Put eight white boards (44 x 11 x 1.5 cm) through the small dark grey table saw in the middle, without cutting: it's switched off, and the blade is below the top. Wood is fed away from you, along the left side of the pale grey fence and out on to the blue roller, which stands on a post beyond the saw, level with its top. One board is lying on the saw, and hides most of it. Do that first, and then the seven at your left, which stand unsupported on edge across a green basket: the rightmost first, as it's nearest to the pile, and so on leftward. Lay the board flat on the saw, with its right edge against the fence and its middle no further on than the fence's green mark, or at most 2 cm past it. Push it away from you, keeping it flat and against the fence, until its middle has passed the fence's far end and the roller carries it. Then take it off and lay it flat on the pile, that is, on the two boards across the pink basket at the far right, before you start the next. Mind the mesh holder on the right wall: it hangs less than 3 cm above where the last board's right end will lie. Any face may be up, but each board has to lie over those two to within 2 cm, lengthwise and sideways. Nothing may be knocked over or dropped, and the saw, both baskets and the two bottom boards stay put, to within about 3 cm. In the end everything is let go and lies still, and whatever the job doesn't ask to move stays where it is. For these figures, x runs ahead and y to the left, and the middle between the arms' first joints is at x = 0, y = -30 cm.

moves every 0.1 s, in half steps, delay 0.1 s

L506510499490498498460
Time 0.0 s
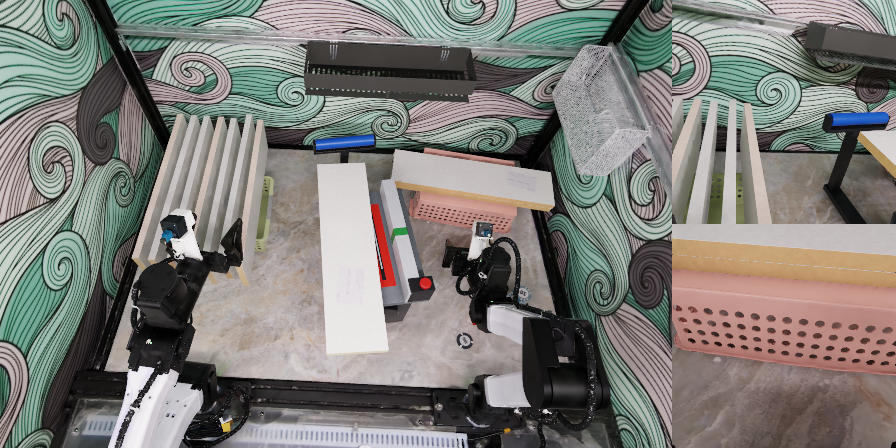C559 R588724373505542591600500495094 L448666354524502597596483477094

L510518500478494497460
L524518497469494495460
L528504495467492494475
L530500492466492493484
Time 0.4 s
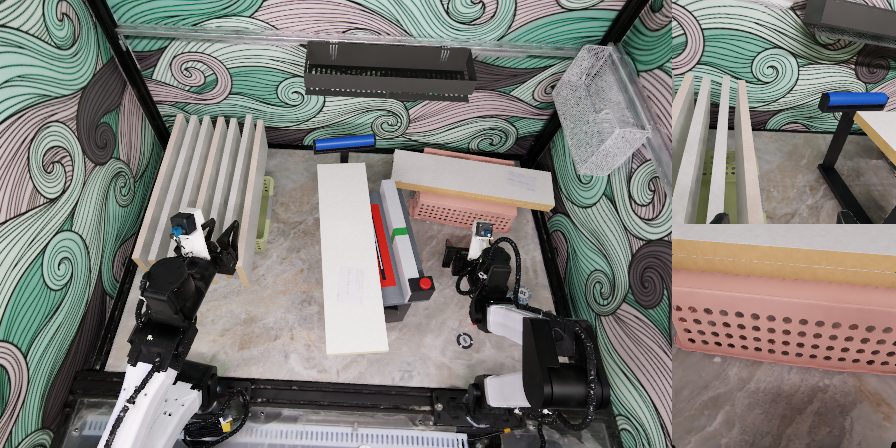C559 R588724373505542591600500495094 L452669354525513596595480478040

L531504490461490493500
L535508488457490492500
L539510486454492490500
L543510484451492490500
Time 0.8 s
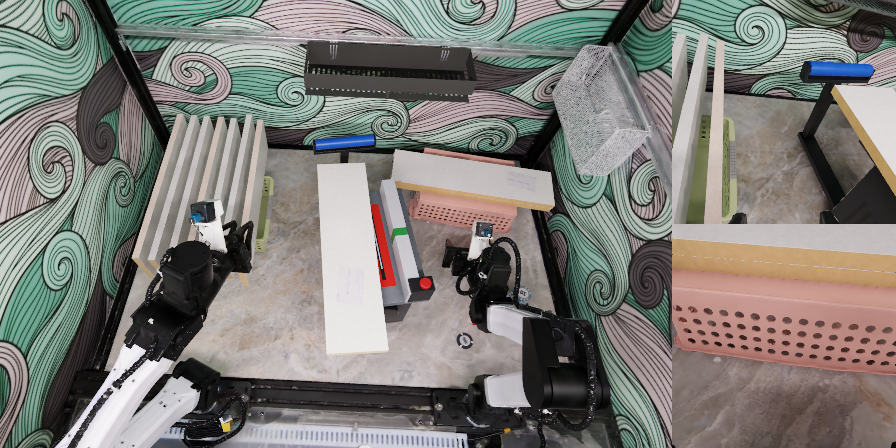C559 R588724373505542591600500495094 L461669353528531591594473480031

L545510480449492489500
L551510479448494491500
L552512478445494491500
L555512477445494491500
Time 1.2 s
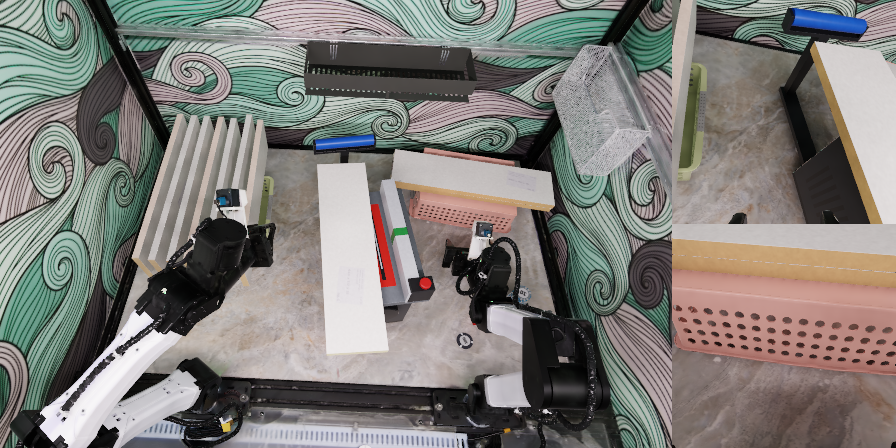C559 R588724373505542591600500495094 L473671352530552580593466487031

L555510473445496491500
L560508474446498489500
L559506475448500491500
L540508477461500493500
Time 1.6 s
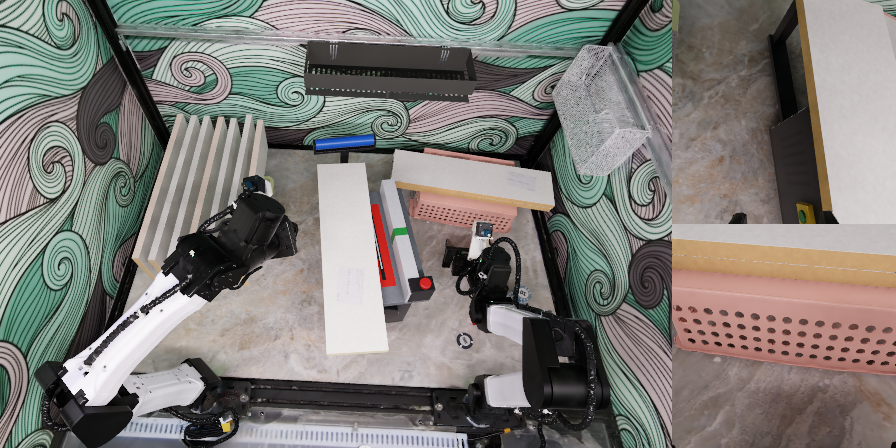C559 R588724373505542591600500495094 L483671351532570564592460497031

L533506477466500493500
L529504476469502495500
L536498484472502495500
L529500483476502496500
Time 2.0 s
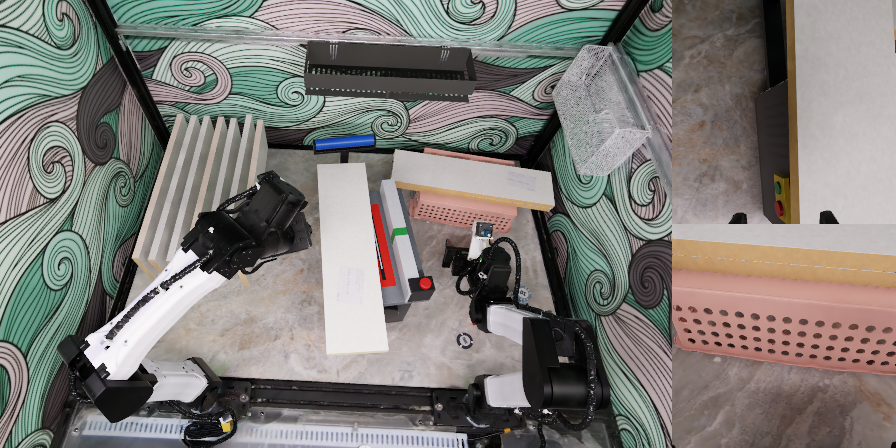C559 R588724373505542591600500495094 L490672350534578552591458504031

L521502483478502497500
L517500483482500497500
L519496487485500497500
L518498488485500497500
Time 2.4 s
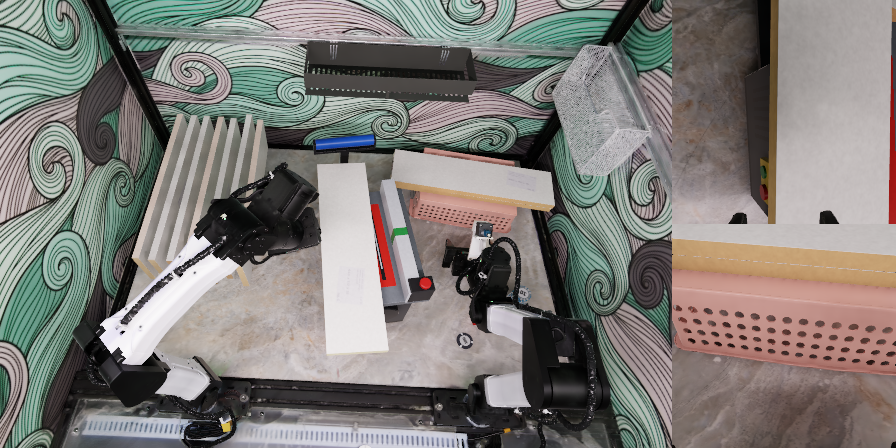C559 R588724373505542591600500495094 L494672349536582544590457507031

L520498489485502497500
L518498491485502497500
L514498490487502498500
L507498490491500499500
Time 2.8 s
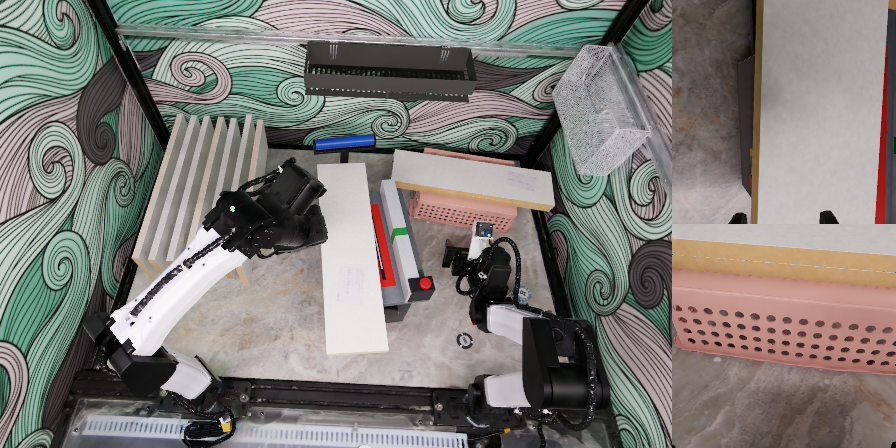C559 R588724373505542591600500495094 L497673349537584539589456509031

L502498490493500500500
L501496491
L500496493
L502496494
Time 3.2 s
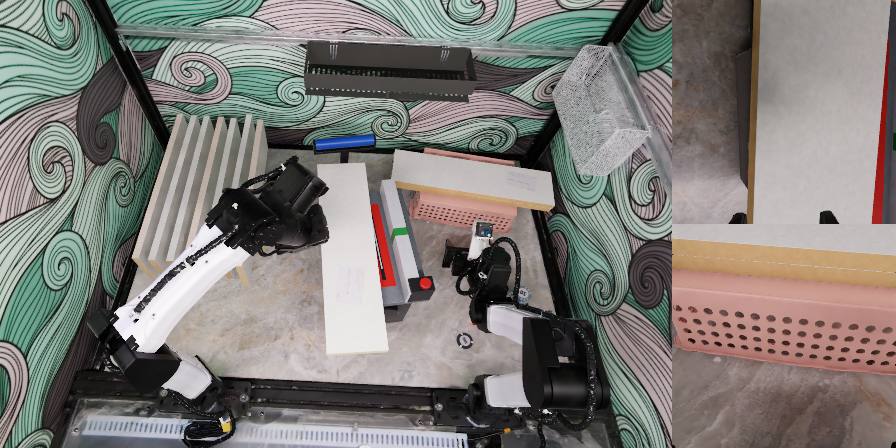C559 R588724373505542591600500495094 L497673348538585537589456510031

L501498496
hold
hold
hold
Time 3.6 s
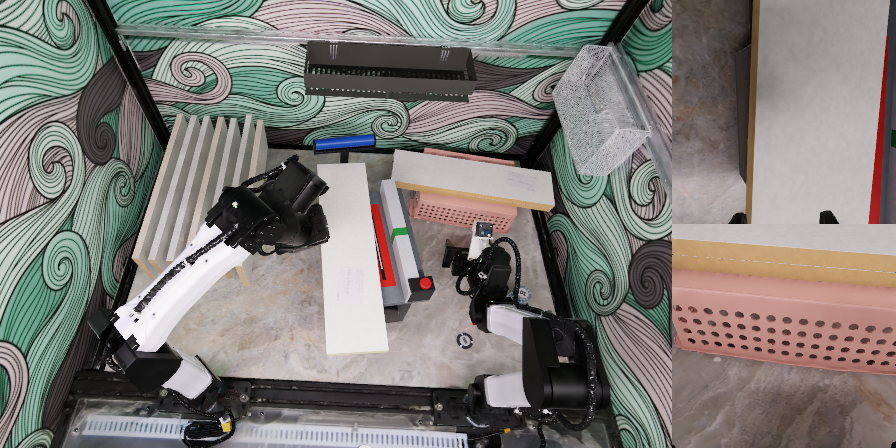C559 R588724373505542591600500495094 L497672348538586536589456511031

hold
hold
L504516505504500498500
L508534510505500496500
L506552509505500496500
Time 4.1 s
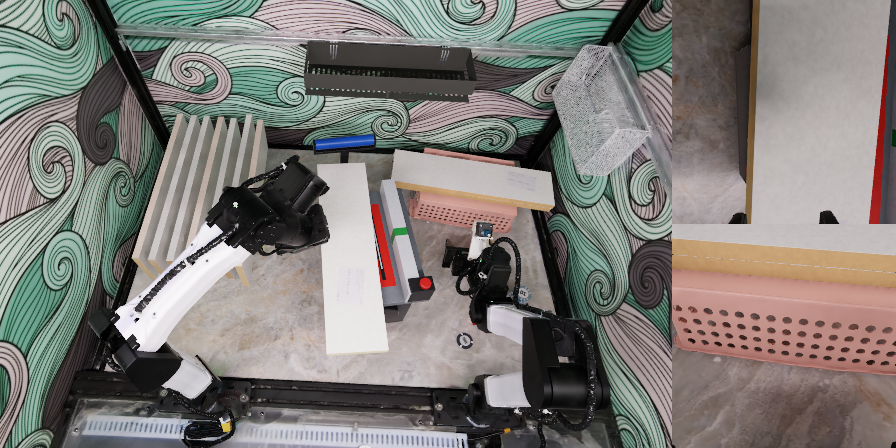C559 R588724373505542591600500495094 L498674348537586535589457511031

L501554506506498495500
L504536505507498493500
L508524506507498493500
L519508508507498493500
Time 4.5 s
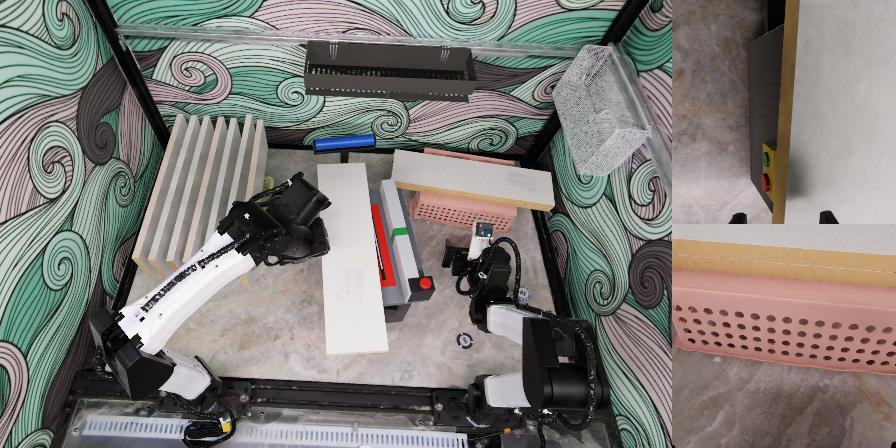C559 R588724373505542591600500495094 L498684347536587534590458512031

L524504507505498496500
L530500509505498496500
L535502512
L537498516506496499500
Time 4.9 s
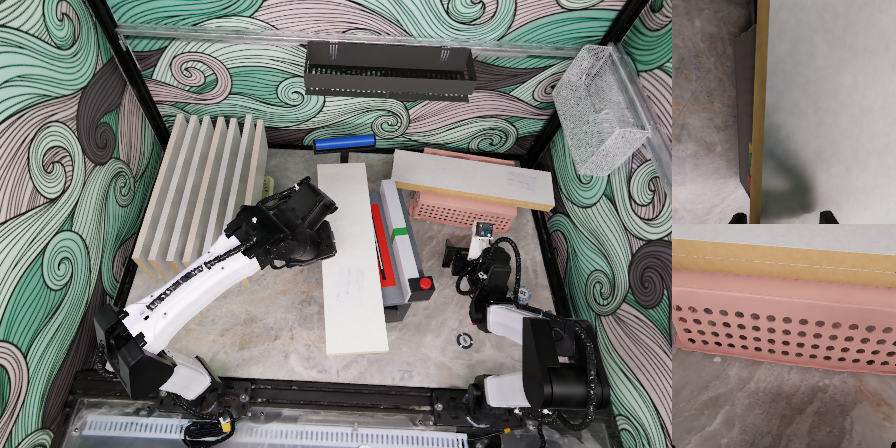C559 R588724373505542591600500495094 L501686347537586534590457511031

L542492517507496497500
L546492518505498496500
L547492516505498496500
L547490516506498495500
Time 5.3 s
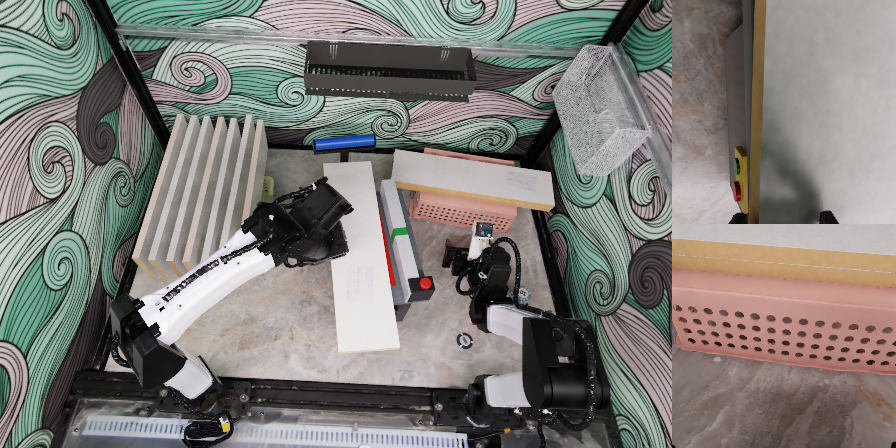C559 R588724373505542591600500495094 L507686348536587534590458512031

L549492514506498495500
L538492512503500495500
L532494510503500495500
L504482505505500496500
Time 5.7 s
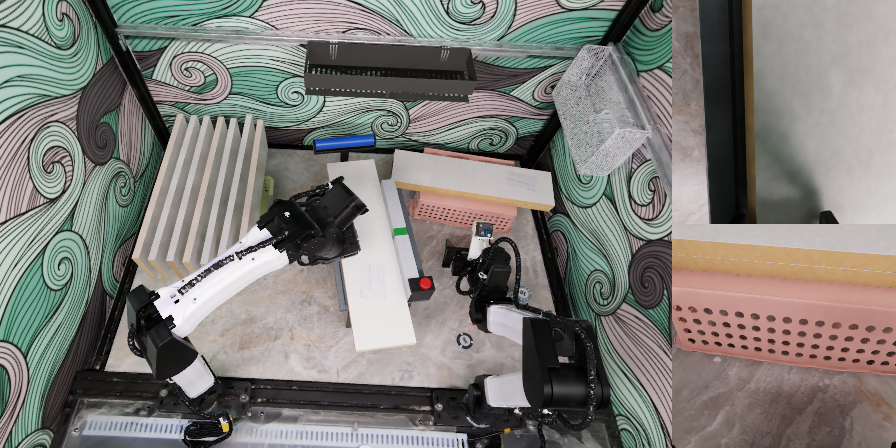C559 R588724373505542591600500495094 L511686348534588534591460512031

L482472497506502495500
L485456482508512499519
L487442466512520504519
L493436451516530509512
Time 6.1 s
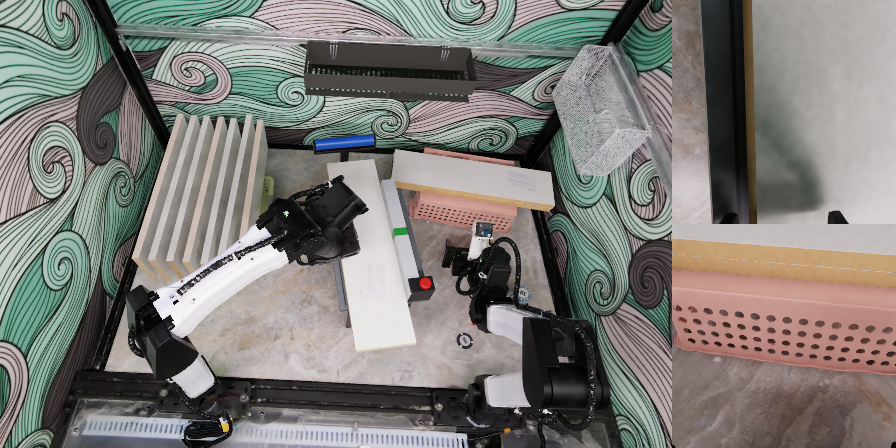C559 R588724373505542591600500495094 L511684347535588534591460510044

L496442443519536515500
L492454441521540519500
L490464444523542523500
L490472444524544524500
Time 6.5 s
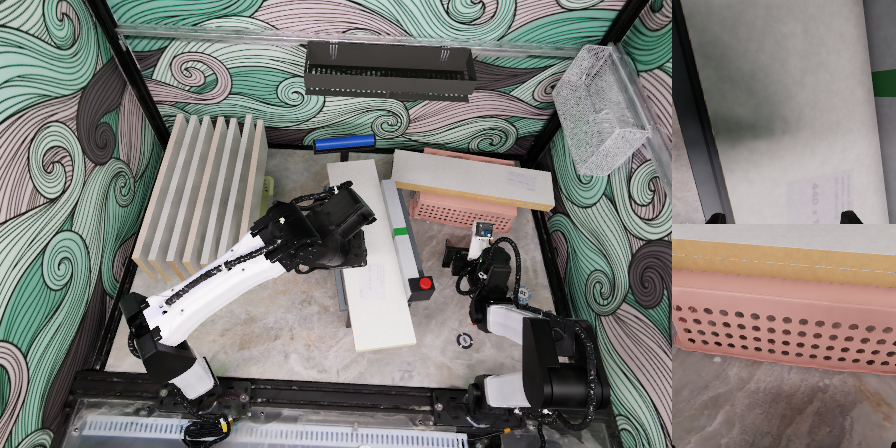C559 R588724373505542591600500495094 L514676338538587532593463491050

L493474444524544524500
L496478443524544524500
L497482444527544524500
L499490446527544524500
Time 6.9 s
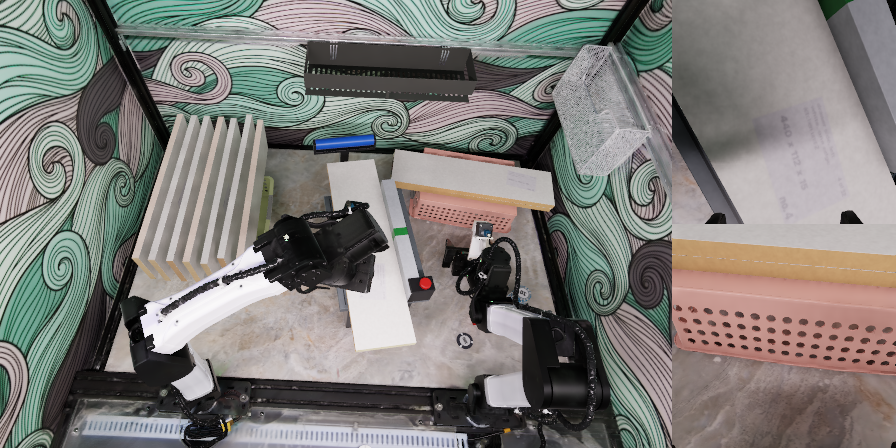C559 R588724373505542591600500495094 L517673327537588531590474466050

L501496447526544526500
L503496451527544524500
L506498453527544524500
L509508455526544526500
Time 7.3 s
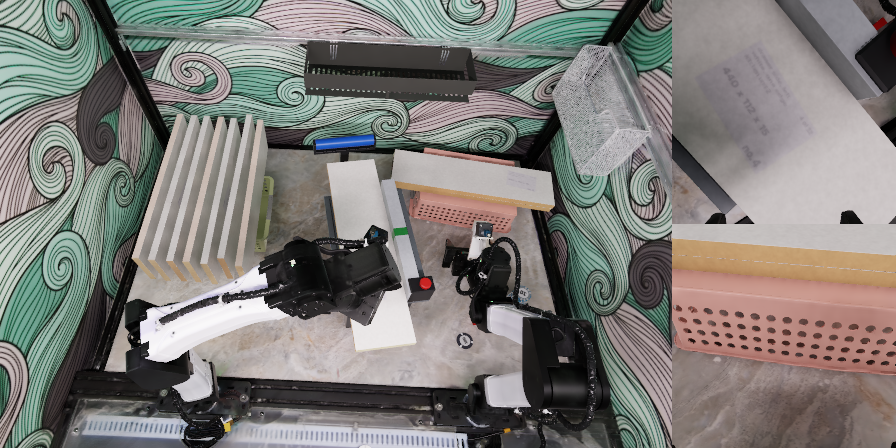C559 R588724373505542591600500495094 L519672315537588531581486443050

L511512456524542524500
L504510476521530519500
L504508481519526515500
L503504485519524515500
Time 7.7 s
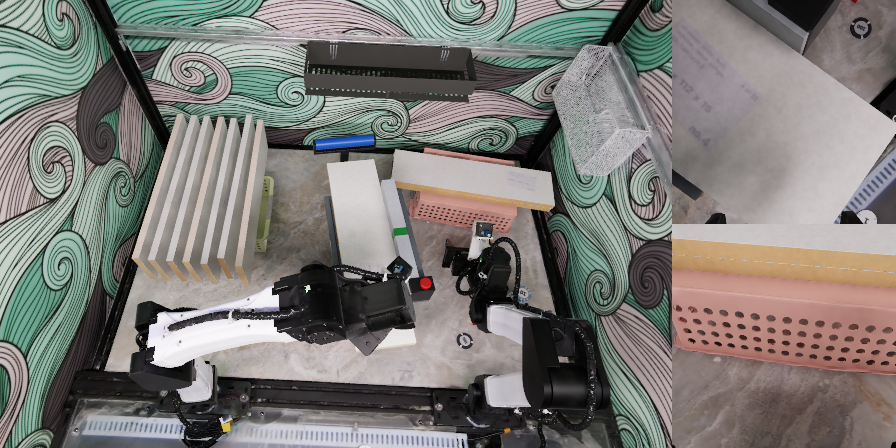C559 R588724373505542591600500495094 L522674306535589530568498426050

L504504483517526514500
L504504488515520513500
L500504493515516510500
L500504497513514509500
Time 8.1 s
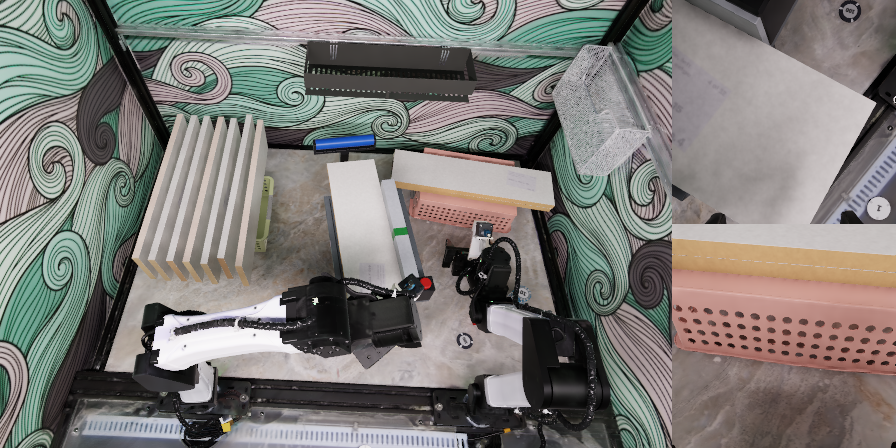C559 R588724373505542591600500495094 L523675301534589530559505419050

L501504496513514509500
L502504497513514509500
L503506495513514509500
L503504495513514509500
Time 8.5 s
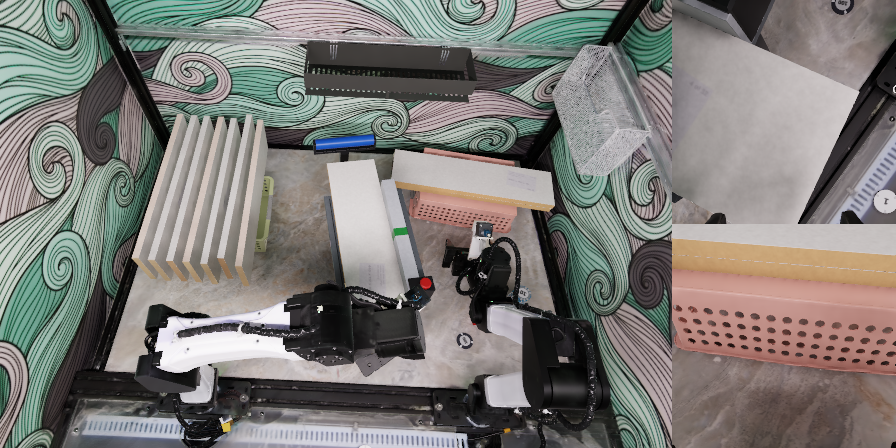C559 R588724373505542591600500495094 L524675299533589530553509415050

L500502500511510508500
L498500506510506507500
L495500511509504504500
L495500511508502503500
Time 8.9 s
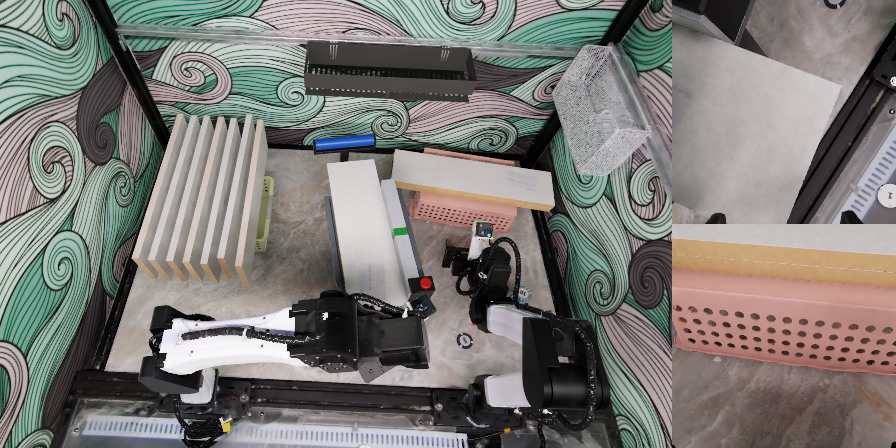C559 R588724373505542591600500495094 L525676297533589530548512413050

L495500511508502503500
L495500511508502503500
L496500509506502502500
L495502507
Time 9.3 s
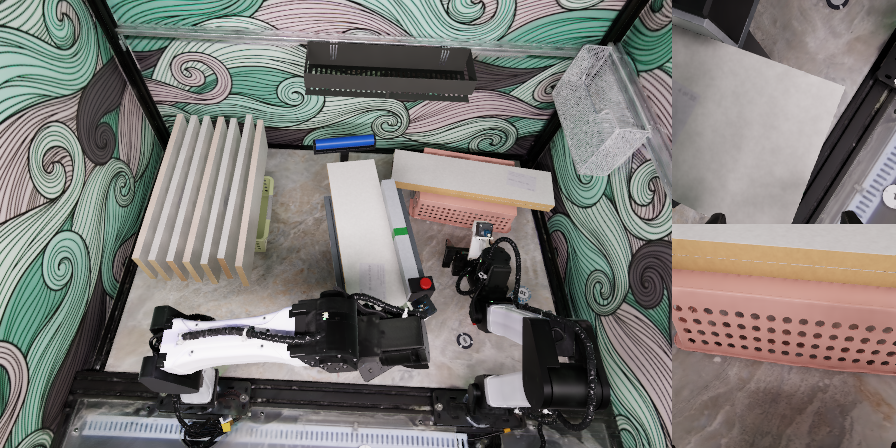C559 R588724373505542591600500495094 L525675298533589532547514413050

L497502505
L498500503
L499496502
L500496500
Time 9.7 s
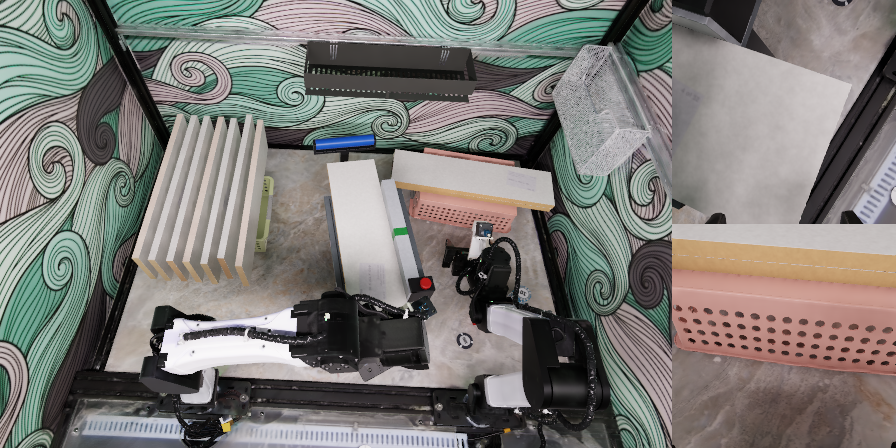C559 R588724373505542591600500495094 L524676298531589533546516413050

L500496500
L500496500
L498496499
hold
hold
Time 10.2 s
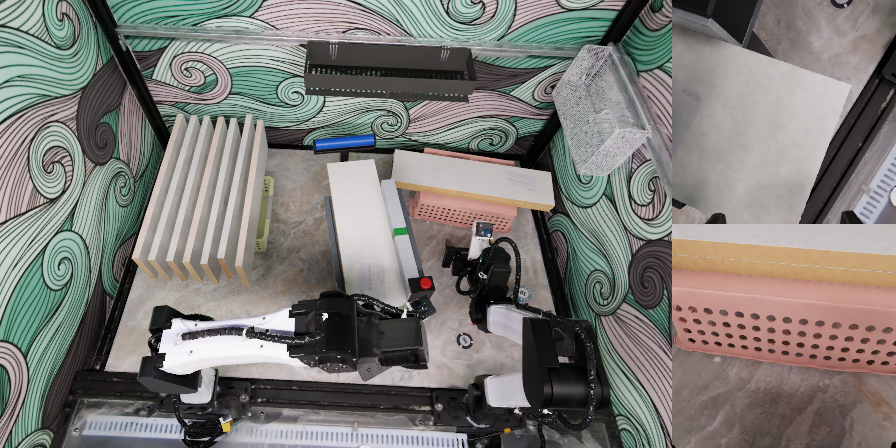C559 R588724373505542591600500495094 L524676298532589533547515413050

hold
hold
R488502499491492513460 L508516496503510502500
R478504500483484525460 L512530494508520506500
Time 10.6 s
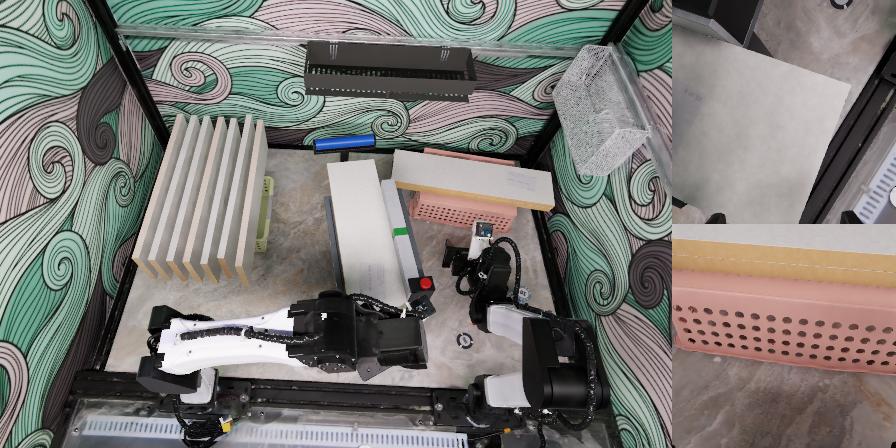C559 R588724373504542591600500495084 L524676298532589533546515413050

R471490507478478536478 L514542490511528508500
R469470513480478542500 L514542488513532509500
R465462515480476547500 L511536495514536508500
R462466510477474550500 L507528507514536508500
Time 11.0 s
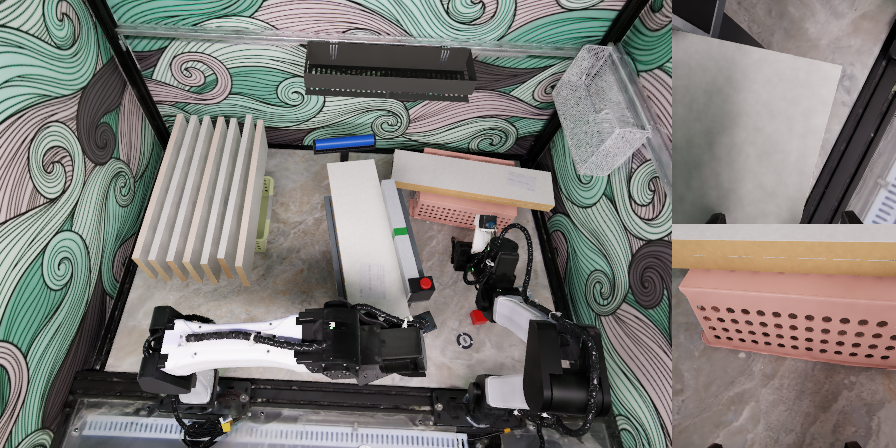C559 R586722375491549587599514502053 L524684297530590533535522409050

R459468510473474552500 L504514522509526504500
R456466511473472552500 L503502531504516501500
R452470513472472554500 L501496540503508500500
R453472511469472554500 L499496536
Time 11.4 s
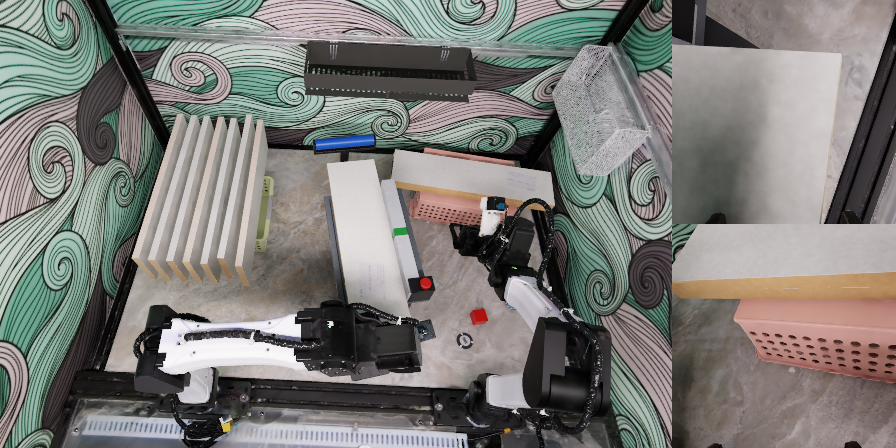C559 R582714380471551581593536511053 L524687300531589534523527407050

R450472512469472554500 L500496534498506499500
R449464513472474554500 L498494545
R446462514472474554500 L496492561
R446458514472474554500 L496492568
